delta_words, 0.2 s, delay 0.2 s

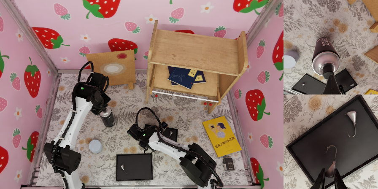R 65 1036 274, 22 93 31, 73 5 -68, 18. L -194 867 394, 5 98 19, 68 -18 72, 0. Camera 1085, 0 88 47, 100 0 0

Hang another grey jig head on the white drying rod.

R left 55 up 39 away 39 tipaway 7 ccw 12 tipleft 10 close 18 L right 0 tipaway 0
